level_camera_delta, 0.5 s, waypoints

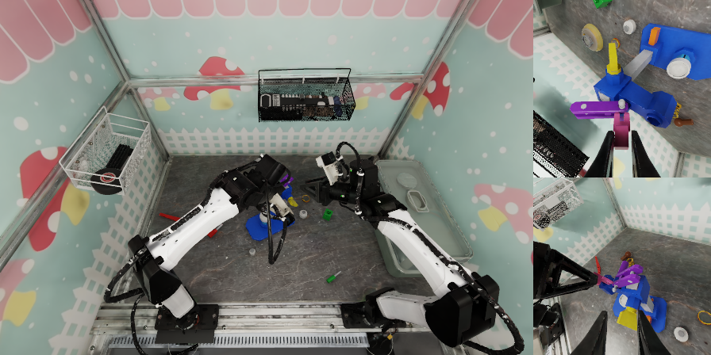R 131 591 443, -80 37 47, 60 39 70, 27. L 21 612 435, 28 77 58, -73 56 -40, 13. Camera 883, 0 78 63, 100 0 0

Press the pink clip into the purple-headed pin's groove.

R500500500500500500501 L504506500500500500487
